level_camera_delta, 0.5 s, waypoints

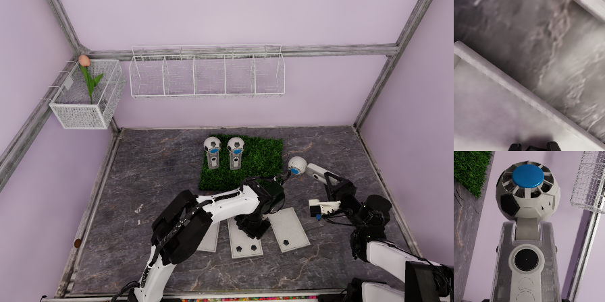R 328 712 468, -37 8 93, -23 -97 -1, 47. L 76 858 348, 0 100 -3, 74 -2 -67, 18. Camera 878, -1 77 64, 100 1 0

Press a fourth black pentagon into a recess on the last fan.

R500500500500500500455 L510422525489456480494
